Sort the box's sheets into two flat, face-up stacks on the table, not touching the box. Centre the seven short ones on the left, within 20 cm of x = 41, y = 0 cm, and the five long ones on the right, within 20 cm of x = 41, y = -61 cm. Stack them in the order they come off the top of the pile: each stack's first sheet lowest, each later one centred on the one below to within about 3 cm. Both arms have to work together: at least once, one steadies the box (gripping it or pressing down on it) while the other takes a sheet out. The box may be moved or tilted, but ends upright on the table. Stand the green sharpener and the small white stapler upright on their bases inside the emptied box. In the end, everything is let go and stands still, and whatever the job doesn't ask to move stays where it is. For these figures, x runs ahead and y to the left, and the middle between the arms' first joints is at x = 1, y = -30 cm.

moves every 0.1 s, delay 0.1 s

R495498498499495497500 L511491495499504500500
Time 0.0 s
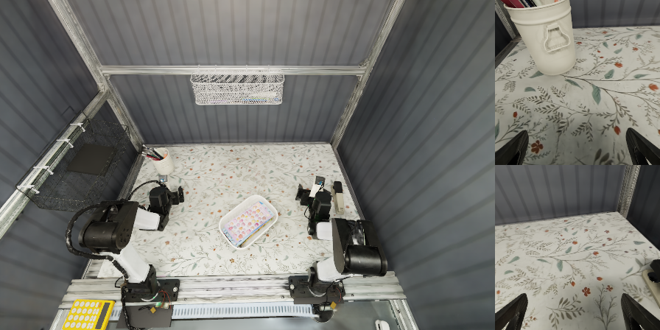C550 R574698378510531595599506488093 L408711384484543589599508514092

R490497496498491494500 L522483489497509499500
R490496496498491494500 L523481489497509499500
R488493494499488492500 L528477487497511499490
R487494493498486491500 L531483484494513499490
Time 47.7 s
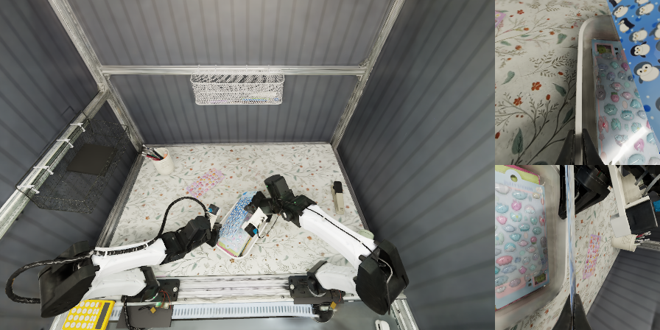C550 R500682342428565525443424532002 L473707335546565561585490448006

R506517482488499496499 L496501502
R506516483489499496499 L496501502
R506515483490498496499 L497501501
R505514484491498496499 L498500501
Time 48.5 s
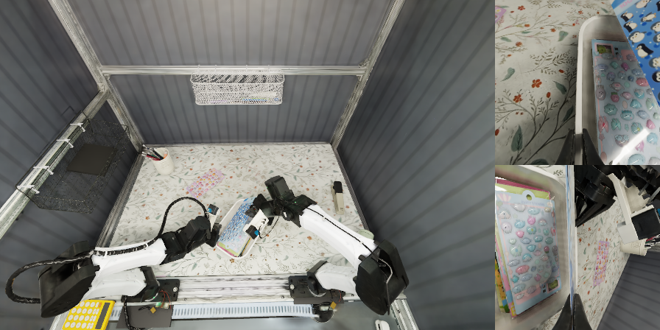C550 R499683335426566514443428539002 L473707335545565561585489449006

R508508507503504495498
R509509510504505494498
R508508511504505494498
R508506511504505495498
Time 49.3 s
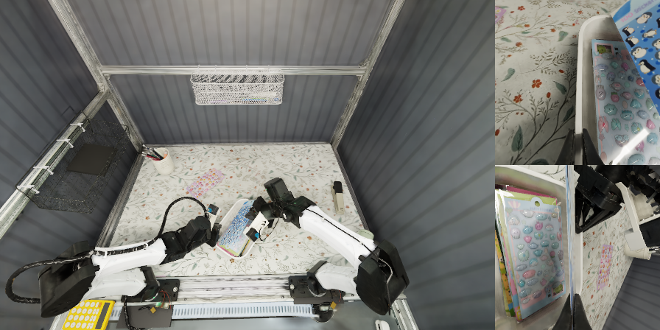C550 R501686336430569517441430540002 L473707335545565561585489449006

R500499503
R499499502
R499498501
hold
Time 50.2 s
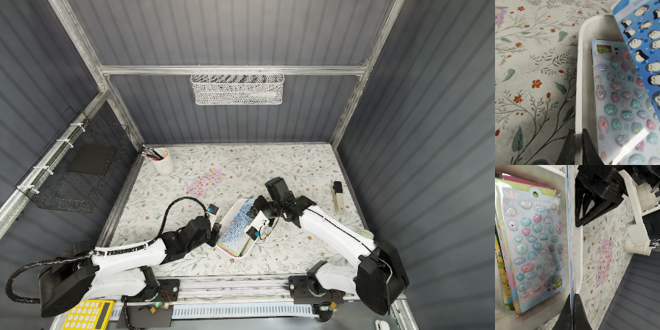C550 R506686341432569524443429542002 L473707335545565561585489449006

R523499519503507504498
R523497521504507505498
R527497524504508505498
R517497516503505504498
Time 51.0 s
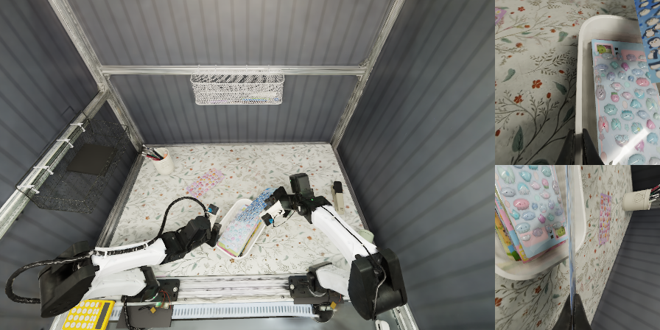C550 R525687357436563545458423548002 L473707335545565561585489449006

R526507528505509505498
R526512527504509505498
R526513528504508505498
R526512529505508506498
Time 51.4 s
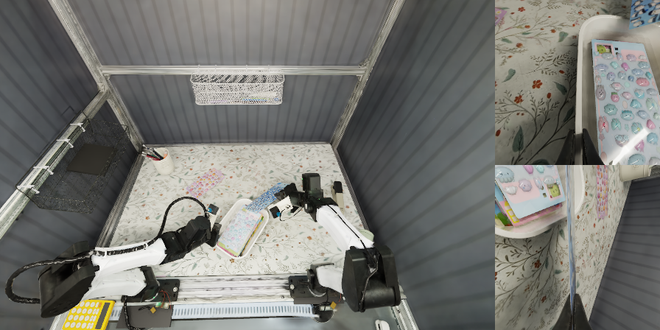C550 R535691364441560554466421550002 L473707335545565561585490449006

R525513530506508506498
R514507521505505505498
R514506522505505505498
R518506525505507505498
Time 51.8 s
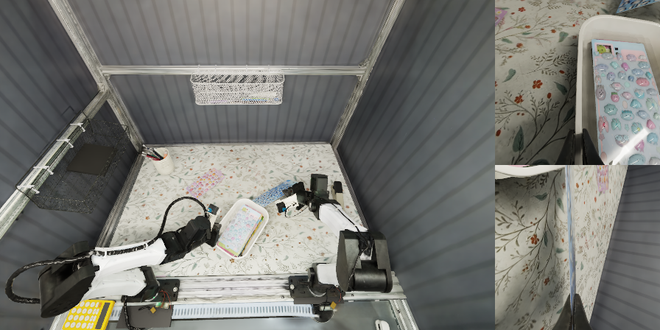C550 R543695371445556562472418549002 L473707335545565561585490449006

R525512528504510506498
R518510520502507505498
R516510521503507505498
R517511525504507506498
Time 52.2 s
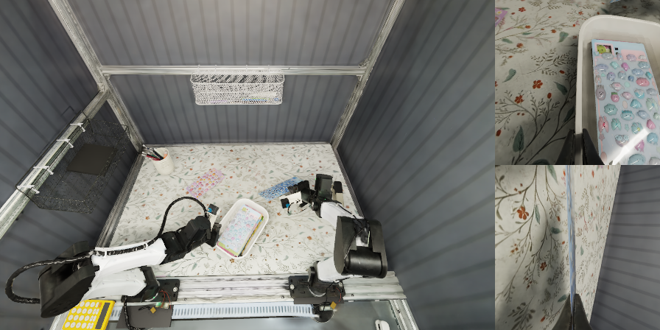C550 R551699379451552570479415549002 L473707335545565561585490449006

R519515526504508506498
R513522526503506505498
R505523526504504504498
R499526524503502503498
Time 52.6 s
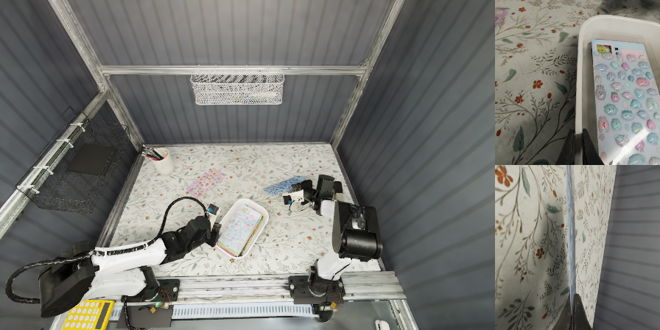C550 R556707385454550573484414549002 L473707335545565561585490449006

R497524524503502503498
R497508520504502502514
R496500513501501502513
R497497501499501502517
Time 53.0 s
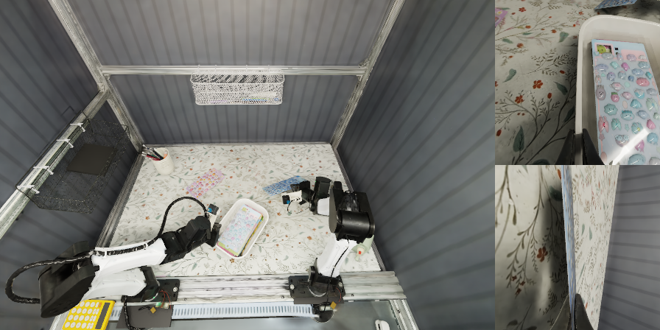C550 R557713389454548575486413547015 L473707335544565561585490449006

R500495494500501502508
R502494485499501502509
R504493477499500502505
R504478478500500501505
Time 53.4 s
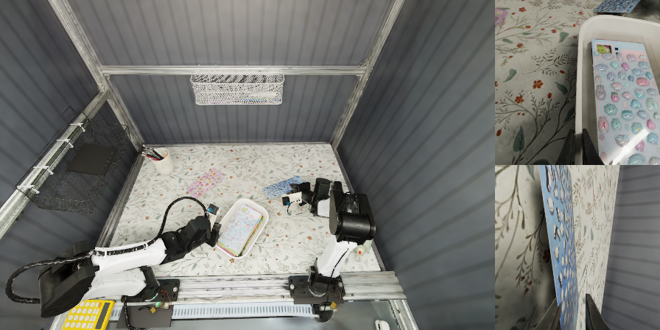C550 R557712385455548575486413547025 L473707335544565561585490449006

R502466480
R491461477496496498505
R482467472491493496500
R472484467485491493505
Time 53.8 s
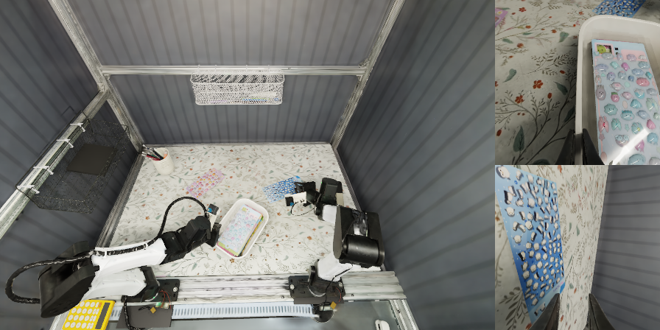C550 R558698380456547577484412544030 L473707335544565561585490449006

R466495466481490490500
R471506470482493490500
R474508469481494489500
R474506469481494487500
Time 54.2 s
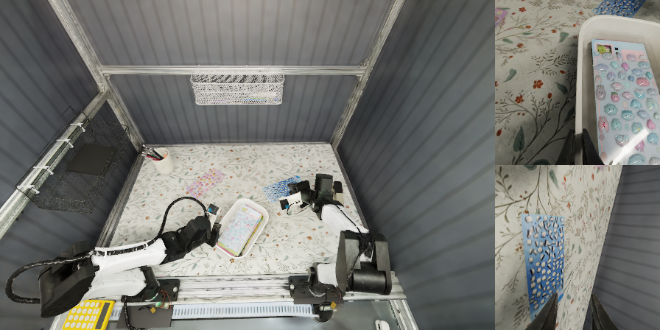C550 R546695370453562563470422554033 L473707335544565561585490449006

R477501474485495488500
R476498473486494487505
R477499470485495486505
R479499473486495487500
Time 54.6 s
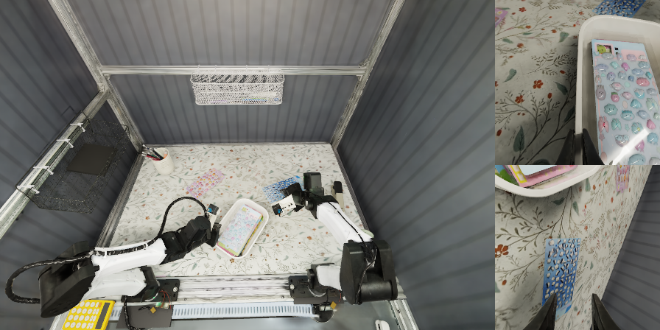C550 R537694362456574551455433559037 L473707335544565561585490449006

R479496472486495487500
R478496470485496486500
R482497474486498488500
R481502472485498487505
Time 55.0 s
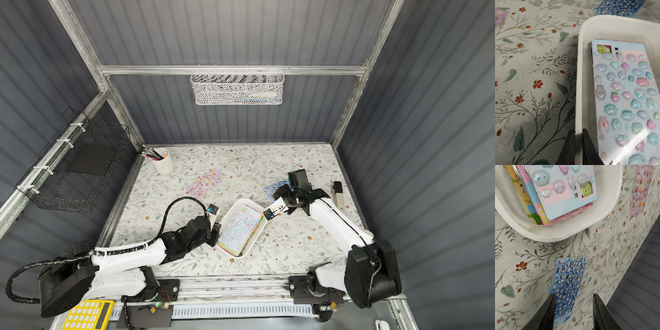C550 R528691355461583540443444560038 L473707335544565561585490449006

R481508470483498485505
R482509472484497487500
R481510471485497487500
R482512469485497486500
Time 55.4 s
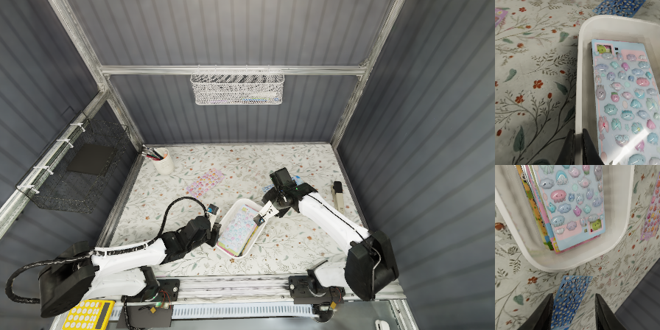C550 R520693348469591527433459562041 L473707335544565561585490449006

R482511471486497487500
R480512470486497486505
R480512470486497485505
R482511472487497486500
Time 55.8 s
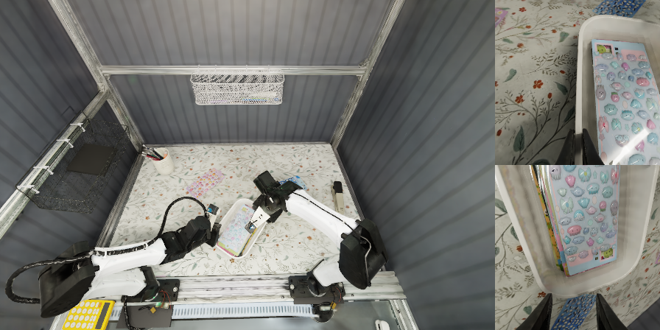C550 R513696341476596516425472560045 L473707335544565561585490449006

R483514472489497486500
R487516474491498487500
R488516476492498488500
R493518483496500490500
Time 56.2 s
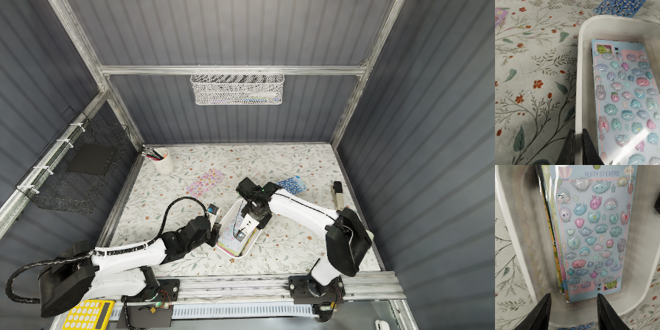C550 R505700333485599507419484557045 L473707335544565561585490449006

R498517490500502492500
R500517493502503494500
R502519494502502494500
R502518495502502495500
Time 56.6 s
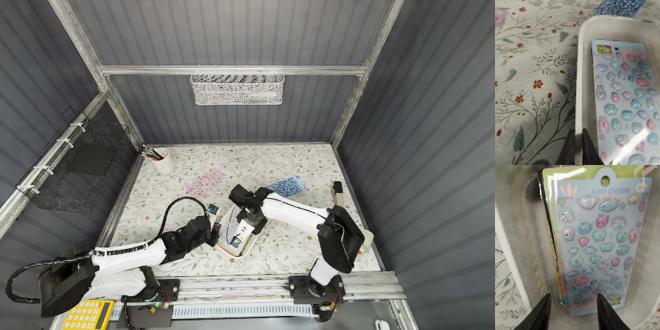C550 R504704331489599509419486557045 L473707335544565561585490449006

R501515496501502496500
R501513497500501496500
R501513497499501496500
R501514497499501496500
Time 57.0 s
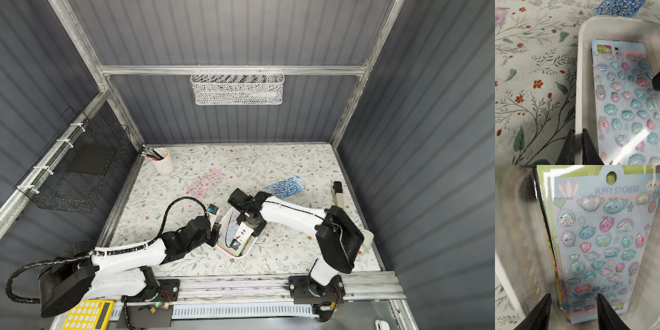C550 R503706332488599512419484557045 L473707335544565561585490449006

R502515496498501495500
R502514495498501495500
R502511495498501495500
R503509494498500496500
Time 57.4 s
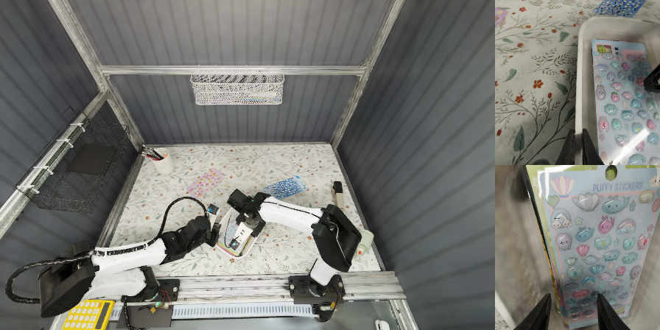C550 R503708333489599512420484557045 L473707335544565561585490449006

R504508494497500496500
R504508493497500495500
R504508493497500495500
R504506494497500496500
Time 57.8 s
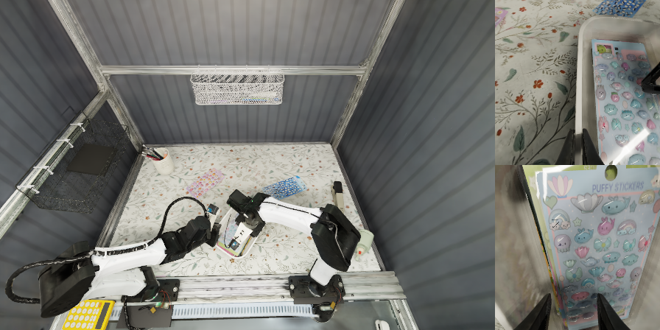C550 R503709332490599511419485557045 L473707335544565561585490449006

R504503495498501497500
R503501498
R502500498
hold
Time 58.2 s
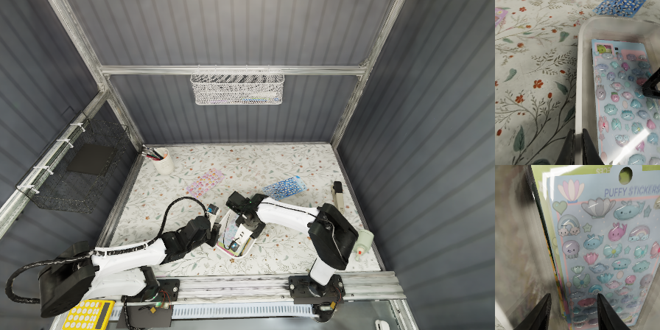C550 R504710331493599510419488558045 L473707335544565561585490449006

hold
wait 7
R497500502
R496500504500502501500
R495500506500505501500
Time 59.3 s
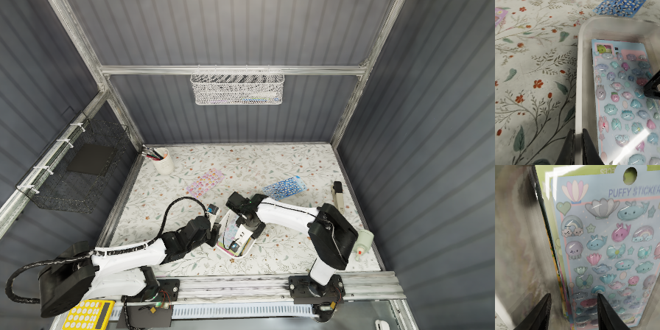C550 R504711331494599509420490559046 L473707335544565561585490449006

R493498507500508502500
R491497509500511502500
R491497510500512502500
R490498510500509502500
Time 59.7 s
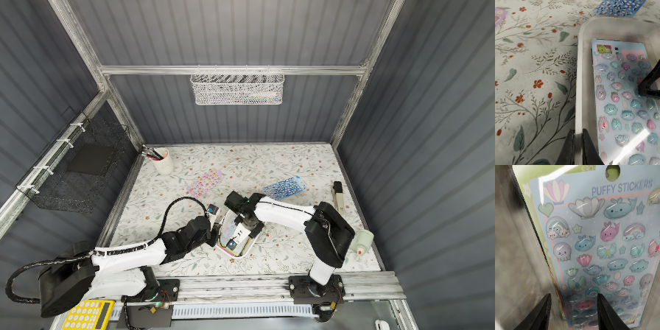C550 R501711333493599510425489565046 L473707335544565561585490449006

R490498509500506501500
R492498508500503501500
R492498508
R492498507501501502500
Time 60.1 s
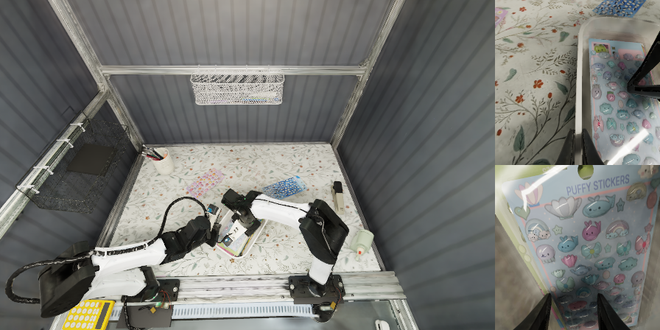C550 R499711334493599510427488568046 L473707335544565561585490449006

R491498508501501502500
R490498508502501503500
R491497508502501503500
R493497506502501503500
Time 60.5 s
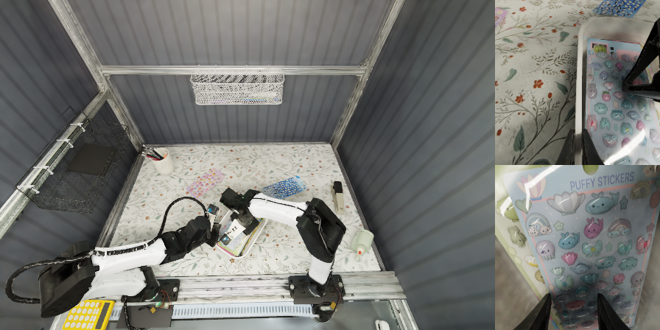C550 R498711335493599510428489568046 L473707335544565561585490449006

R493497506502501503500
R493497506502501503500
R493497506502501503500
R493497506502500503500
R494497505
R495497505
R495497505
R495498504
R495498504
R495498504
R496498504
R496498504
R496498503
R496498503
R496498503
R496499503
R496499502
R496499502
R496499502
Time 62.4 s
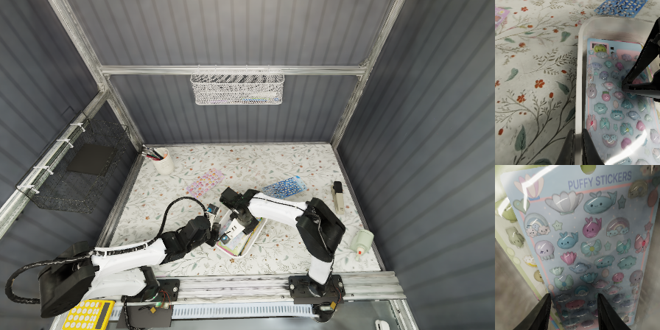C550 R498711336493599510428488568046 L472707336544565562586490450006

R497499502
R497499501
R498499501
R498499500
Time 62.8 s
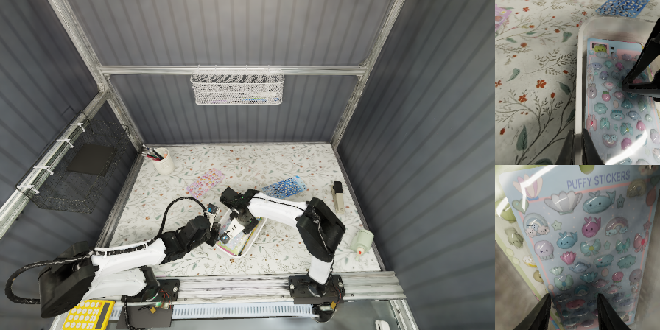C550 R497711336492599511428487568046 L472707336543565562586490450006

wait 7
R499497500499500503500
R498494500498500505500
R498491500495499509496
R498489499492497512500
R497486498489496515493
R496485498488495516495 L502500499
